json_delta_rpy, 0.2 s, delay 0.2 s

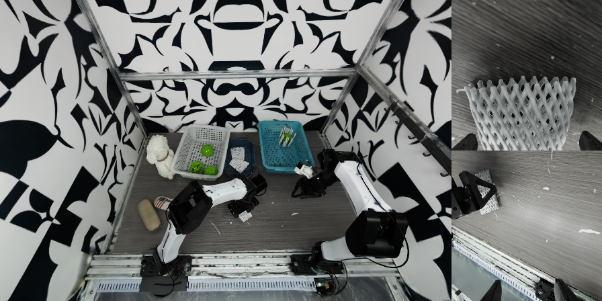R 223 -238 174, -7 50 -86, 12 -86 -50, 47. L 223 -18 26, 1 -2 -100, 50 -86 2, 81. Camera -127 63 907, 63 0 -78, -1 -100 0

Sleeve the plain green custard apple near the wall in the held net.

{"right": {"grip": 0.52}, "left": {"position": {"x": -0.2, "y": 0.0, "z": -0.3}}}
